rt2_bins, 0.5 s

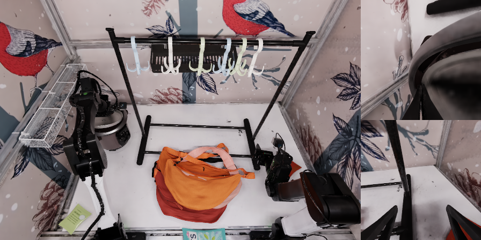R 360 -345 98, 95 -21 -25, -21 -98 0, 90. L 551 423 178, 59 -1 -80, -80 0 -59, 0. Camera -131 62 882, 65 0 -76, -1 -100 -1

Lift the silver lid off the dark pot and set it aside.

0 128 128 128 128 128 128 0 122 128 123 128 128 128 255
